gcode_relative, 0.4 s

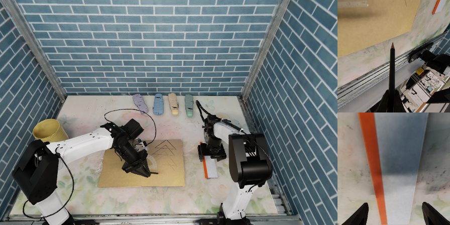R 288 -285 28, -6 -1 -100, 1 -100 1, 75. L 177 1 126, -39 -58 -71, 8 -79 61, 7. Camera -140 -72 862, 66 -2 -75, -2 -100 1

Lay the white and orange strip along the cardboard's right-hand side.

T1 G91 G1 X0.7 Y-0.5 Z-11.2 A0.2 B0.3 C0.3 S76.4
T2 G91 G1 X-0.1 Y0.5 Z-0.3 A0.2 B0.0 C0.1 S0.0
